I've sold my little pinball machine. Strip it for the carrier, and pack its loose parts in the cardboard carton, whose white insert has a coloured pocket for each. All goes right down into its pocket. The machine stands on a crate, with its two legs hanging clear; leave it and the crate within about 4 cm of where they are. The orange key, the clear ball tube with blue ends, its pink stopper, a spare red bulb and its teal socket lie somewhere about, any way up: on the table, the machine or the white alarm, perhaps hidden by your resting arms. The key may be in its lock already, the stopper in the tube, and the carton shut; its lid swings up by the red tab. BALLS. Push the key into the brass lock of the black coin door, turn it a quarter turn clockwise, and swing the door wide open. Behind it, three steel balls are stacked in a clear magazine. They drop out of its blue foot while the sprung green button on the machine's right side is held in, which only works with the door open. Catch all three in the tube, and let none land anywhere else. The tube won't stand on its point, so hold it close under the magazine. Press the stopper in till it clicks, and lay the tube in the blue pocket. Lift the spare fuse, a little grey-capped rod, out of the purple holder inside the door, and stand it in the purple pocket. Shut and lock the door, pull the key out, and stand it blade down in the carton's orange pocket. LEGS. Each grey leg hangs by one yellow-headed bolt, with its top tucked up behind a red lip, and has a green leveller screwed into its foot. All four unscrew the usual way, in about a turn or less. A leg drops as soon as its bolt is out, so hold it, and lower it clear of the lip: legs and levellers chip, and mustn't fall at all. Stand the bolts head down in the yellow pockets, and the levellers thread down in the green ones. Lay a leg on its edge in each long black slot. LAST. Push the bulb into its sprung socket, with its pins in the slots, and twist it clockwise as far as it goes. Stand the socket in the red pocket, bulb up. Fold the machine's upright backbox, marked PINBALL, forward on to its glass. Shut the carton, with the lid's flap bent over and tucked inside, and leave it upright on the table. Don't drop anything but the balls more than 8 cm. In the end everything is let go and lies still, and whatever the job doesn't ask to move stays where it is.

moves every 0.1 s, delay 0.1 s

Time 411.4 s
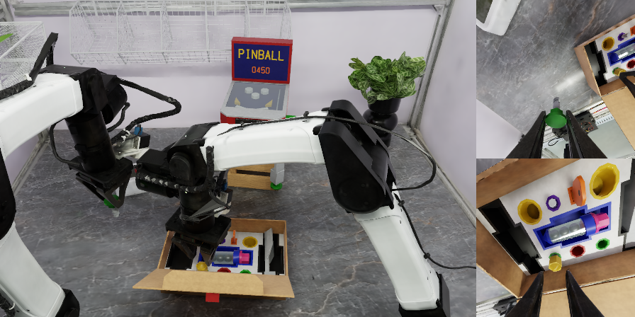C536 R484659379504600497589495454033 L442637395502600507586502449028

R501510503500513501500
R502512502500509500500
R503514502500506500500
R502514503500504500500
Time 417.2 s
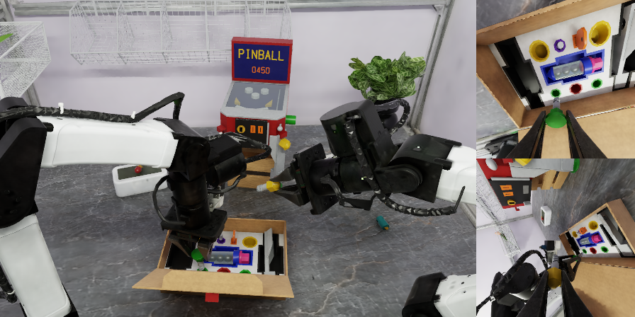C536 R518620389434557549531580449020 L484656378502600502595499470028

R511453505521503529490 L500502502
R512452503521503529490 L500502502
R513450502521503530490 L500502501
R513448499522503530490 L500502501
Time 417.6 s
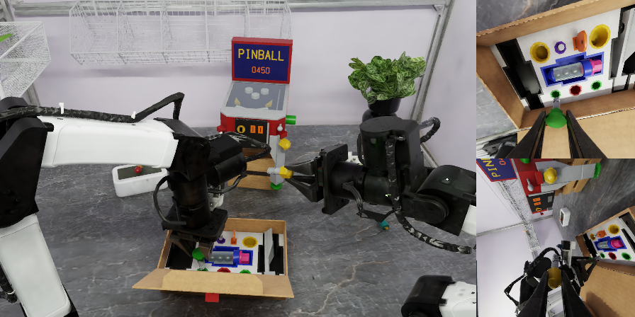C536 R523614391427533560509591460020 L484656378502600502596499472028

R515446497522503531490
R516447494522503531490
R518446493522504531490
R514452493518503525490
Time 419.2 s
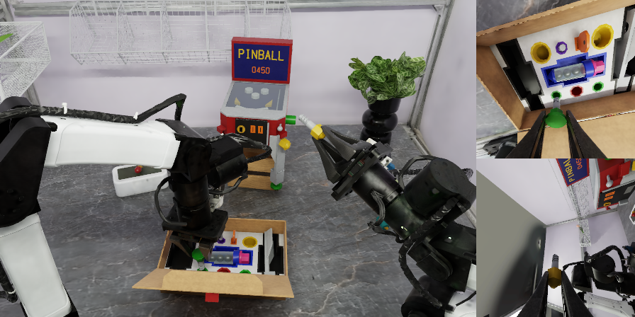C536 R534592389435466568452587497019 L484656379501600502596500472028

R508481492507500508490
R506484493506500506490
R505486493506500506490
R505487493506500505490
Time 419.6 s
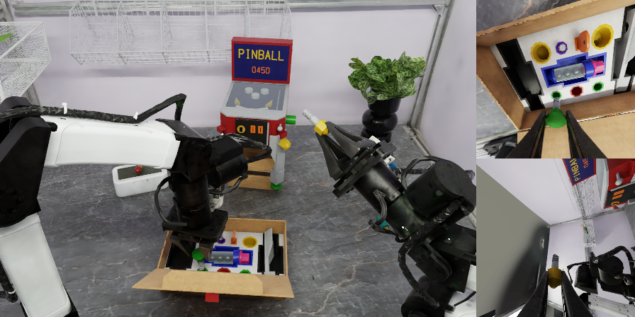C536 R534590389436463568449586499019 L484656379501600502596500472028

R505489494505500505490
R504491496504500503490
R503493497503500502490
R501496497
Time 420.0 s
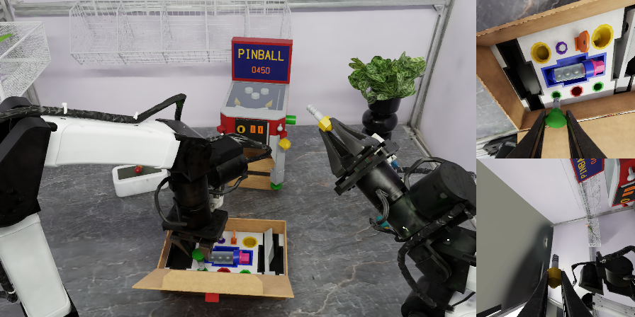C536 R536588388438458567446584502019 L484656379501600502596500472028

R500498498
hold
hold
hold
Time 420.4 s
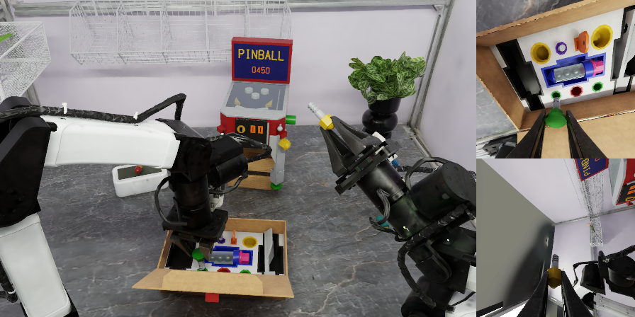C536 R536587388438457566445584503019 L484656379501600502596500472028

L499501502
L499502505499498501490
L499504503499499501490
L500505500499500502490
L498504499
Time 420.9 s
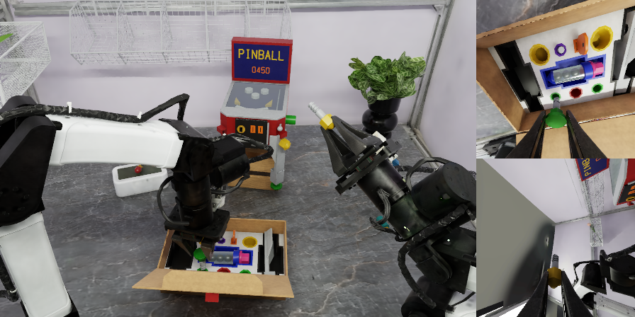C536 R536587387438457566445584504019 L484657379500600502596500472028

L498503500
L498502500
L497501500
L498501500
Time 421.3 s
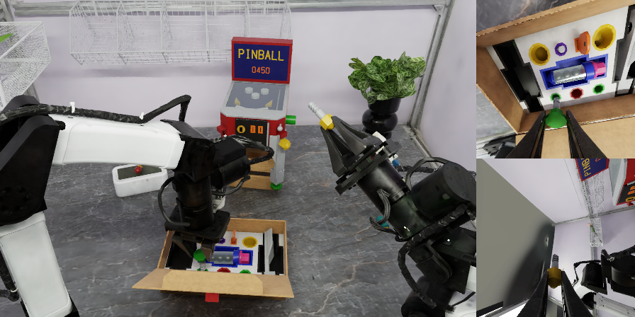C536 R536587388438457566445584503019 L484657379500600501596501472028

L498501500
L498501500
L498501500
L498501500
L498501500
L498501500
L498501500
L498501499
L499501499
hold
hold
hold
L499501499
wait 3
L499502499499500501490
L499504498
L499506498498501502490
L499508497497501503490
L499509498498501502490
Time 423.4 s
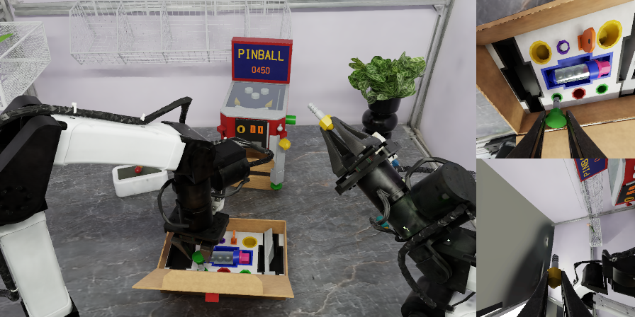C536 R536587388438457566446584503019 L484659379498600501596502472028

L500509498
L499509499
L498510500499500501490
L498510500
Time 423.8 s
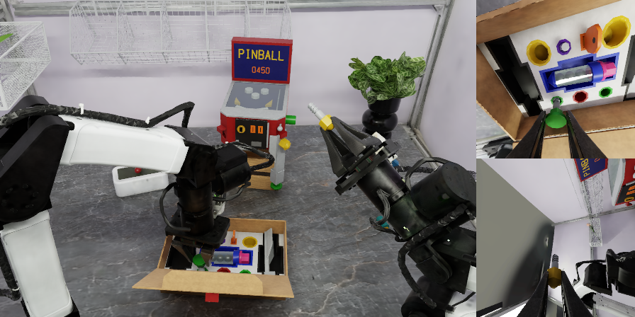C536 R536587388438457566446584503019 L484661379497600500596502472028

L499510500
L499510500
L499509500
L499509500499500500490
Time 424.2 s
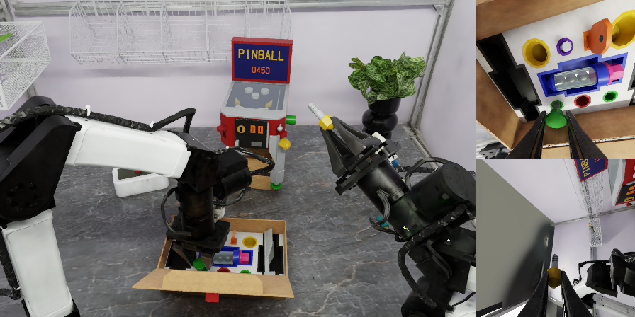C536 R536587388438457566446584503019 L484664379497600500596503472028

L499510500
L499509500
L499506500
L499504500
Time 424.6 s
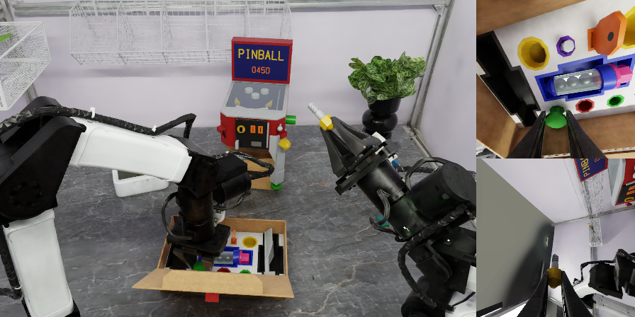C536 R536587388438457566446584503019 L484666379497600500596503472028

L499502500
L499502500
L499502500
L499502500
L499502500
L499502500
L500500500
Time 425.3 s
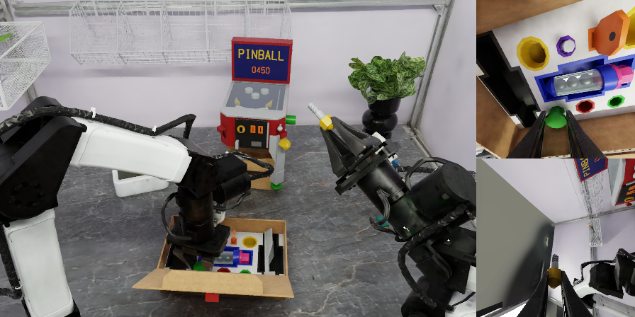C536 R536587388438457566446584503019 L484666379498600499596502472028

hold
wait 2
L500500500500500500514
L500500500500500500509
L500500500500500500505
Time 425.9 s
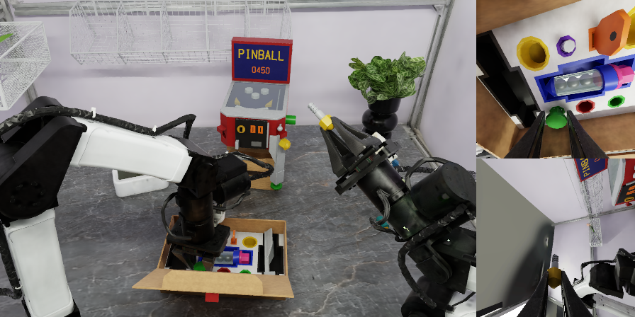C536 R536587388438457566446584503019 L484667378497600499596503472038

L501498500
L501497500
L501497500
L501497500
L501478500
L500460500
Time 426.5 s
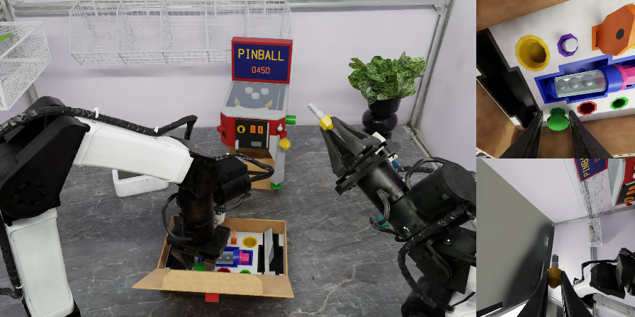C536 R536587388438457566446584503019 L483667378496600498596503472036

L505443502501501495500
L508434503501501491500
L512439502499503485500
L516445502497505481500
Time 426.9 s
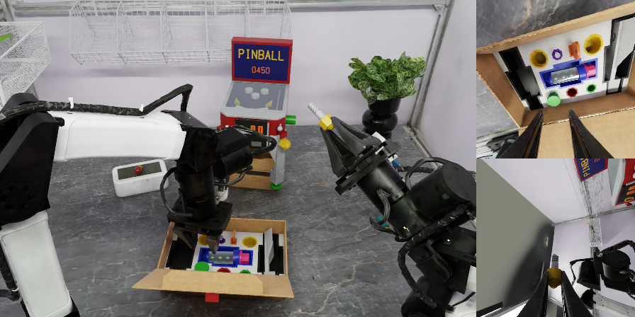C536 R536587388438457566446584503019 L486651381503600502596498471036

L521449502496507478500
L527448503497508474500
L531446503497508472500
L532444503498509470500
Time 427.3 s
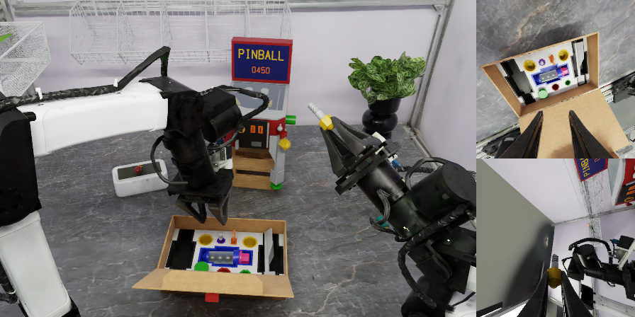C536 R536587388438457566446584503019 L493635384525597498592476468036

L534442504498509470500
L534441504499509469500
L535440504499510468500
L535441505499510468500
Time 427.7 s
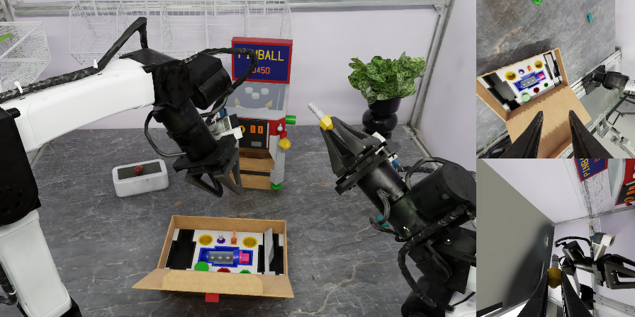C536 R536587388438457566446584503019 L500622386546589495583456465036

L537440507499510467500
L539440508500510467500
L539441509500510467500
L538440508500510467500
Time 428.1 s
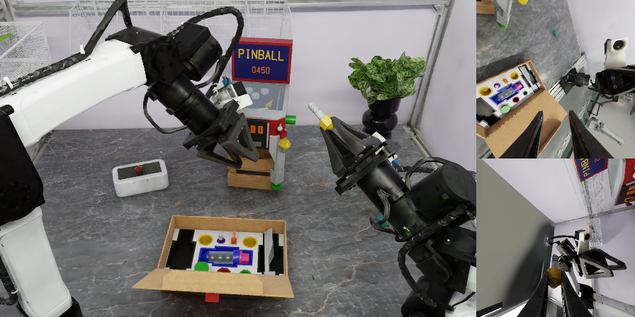C536 R536587388438457566446584503019 L508606389567573490566435462036

L538437509500509466500
L537435510500509466500
L535447506500508472500
L531459503501507478500
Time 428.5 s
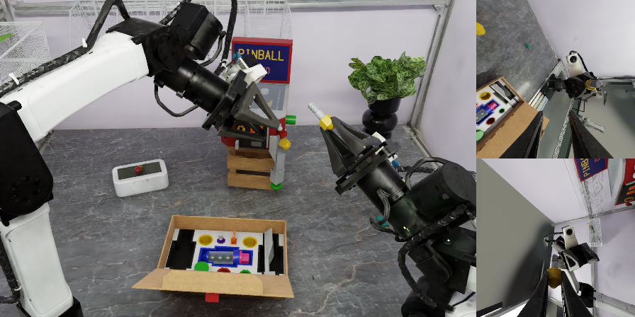C536 R536587388438457566446584503019 L518591392585551485542418460036

L527470499501506483500
L524475498502505486500
L522479496502505488500
L520483496502505490500
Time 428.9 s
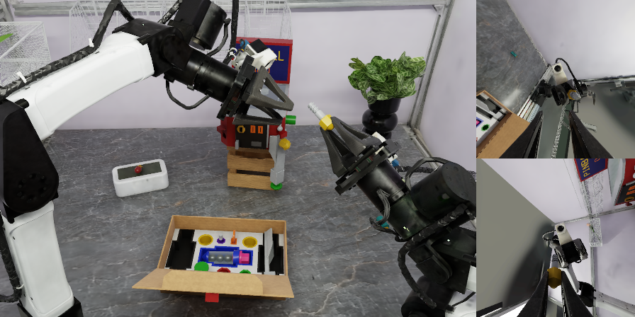C536 R536587388438457566446584503019 L522587393589543484534415460036

L519486496502505491500
L518487496502505491500
L518487496502505491500
L515488496502505492500
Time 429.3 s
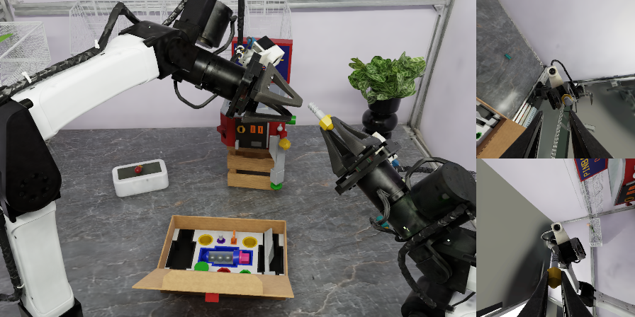C536 R536587388438457566446584503019 L525585393590540483530414460036

L512490497502504493500
L510492497502504494500
L509492496502504495500
L508493496502504495500
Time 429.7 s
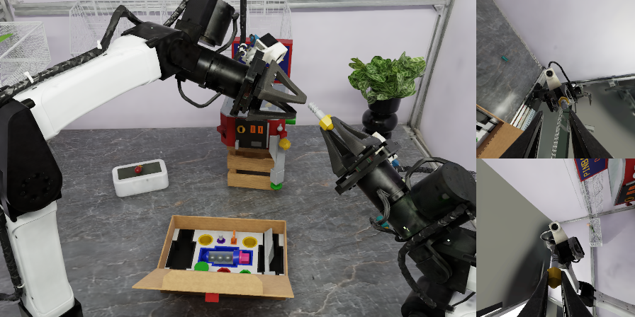C536 R536587388438457566446584503019 L527584393591538483529413460036

L508493496501504495500
L507494496501504496500
L505495498501503497500
L503497499
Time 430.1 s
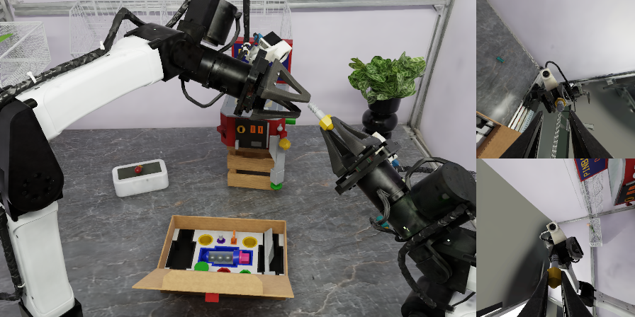C536 R536587388438457566446584503019 L528583392592535481525413459036

L501497500
L500496500
L499497500
L499497500
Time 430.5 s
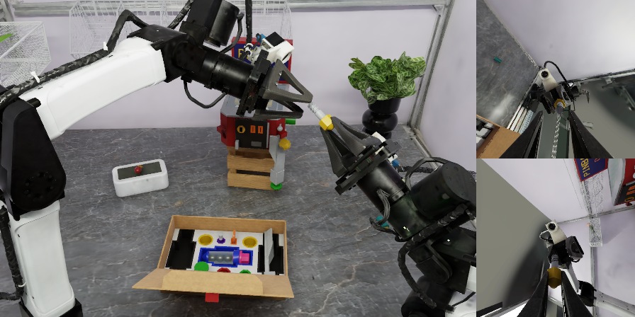C536 R536587388438457566446584503019 L529583392592534480523412458036

L499497500
L499497500
L499498500
hold
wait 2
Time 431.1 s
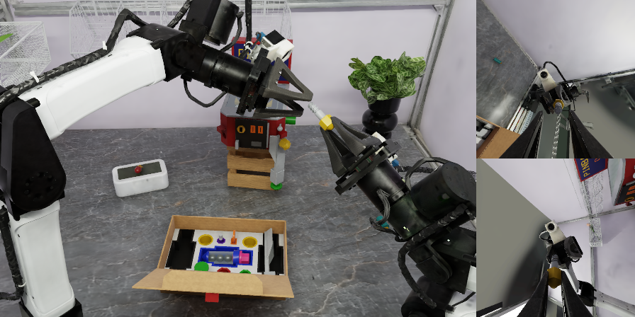C536 R536587388438457566446584503019 L529582392592534480523412458036

L501500498
L504500495499500499500
L504500495
L506501495
L507503497
L506505498
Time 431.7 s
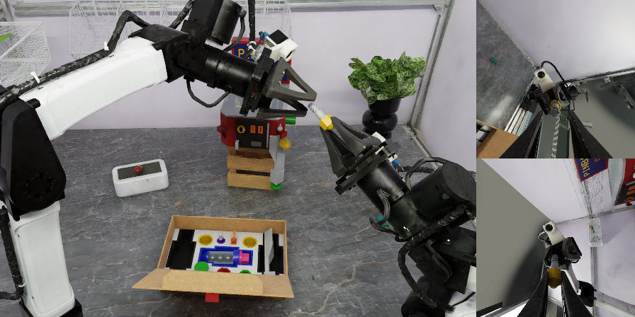C536 R536587388438457566446584503019 L531581391592533479521412457036

L507506499
L508508501
L508509501
L506509503
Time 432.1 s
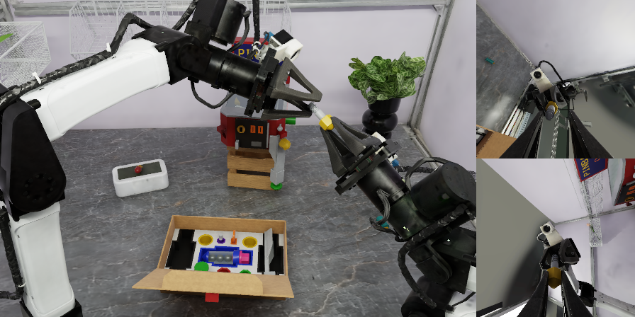C536 R536587388438457566446584503019 L532581389592532478520412457036

L504510504498498502500
L503510505498497502500
L503510505498497502500
L503510505499498502500
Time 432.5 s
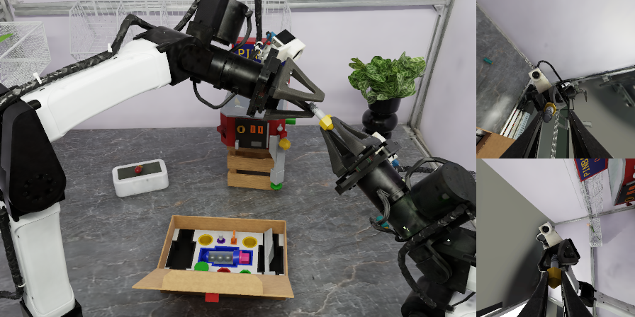C536 R536587388438457566446584503019 L533581389592532478520412457036

L502509504
L501506503
L501504502
L501502501
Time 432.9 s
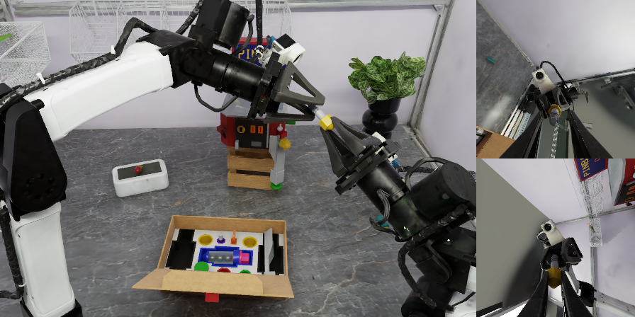C536 R536587388438457566446584503019 L533583390592533479522412458036

hold
hold
hold
L500500499500500500471
